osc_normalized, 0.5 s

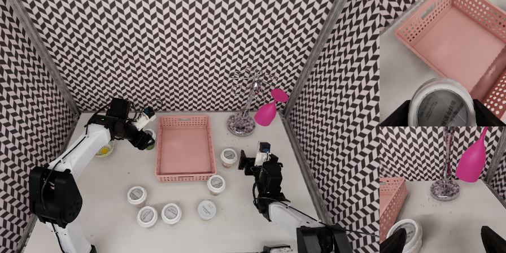R 372 -294 154, 97 -2 -24, -2 -100 0, 94. L 442 139 175, 41 -45 -79, -73 -68 1, 73. Camera -104 -26 884, 64 -1 -76, -1 -100 1

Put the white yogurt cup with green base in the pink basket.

[-0.049, 0.171, -0.041, -0.068, 0.362, 0.250, -1.00, 0.099, -0.417, -0.017, 0.004, 0.003, 0.089, -0.49]
